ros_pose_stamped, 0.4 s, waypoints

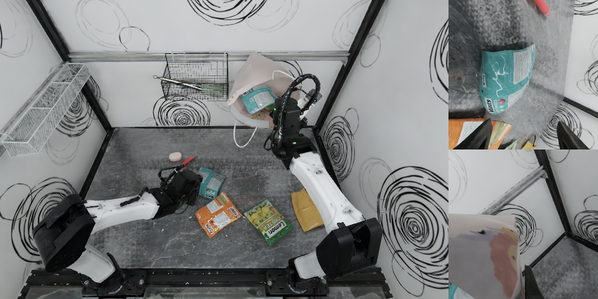R 449 -292 403, 90 -40 -15, -42 -76 -49, 4. L 323 42 112, 70 -29 -66, 62 -22 75, 68. Camera -128 -61 879, 64 0 -77, -1 -100 0
right_pose: {position: {x: 0.4485, y: -0.2921, z: 0.4035}, orientation: {x: -0.678, y: 0.344, z: -0.649, w: 0.033}}
right_gripper: {position: 0.0037}
left_pose: {position: {x: 0.3225, y: 0.0417, z: 0.1122}, orientation: {x: 0.747, y: 0.519, z: 0.223, w: 0.350}}
left_gripper: {position: 0.0682}

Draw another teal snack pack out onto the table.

right_pose: {position: {x: 0.4485, y: -0.2922, z: 0.4035}, orientation: {x: -0.678, y: 0.344, z: -0.649, w: 0.033}}
right_gripper: {position: 0.0015}
left_pose: {position: {x: 0.3152, y: 0.0501, z: 0.1152}, orientation: {x: 0.752, y: 0.527, z: 0.228, w: 0.324}}
left_gripper: {position: 0.0688}
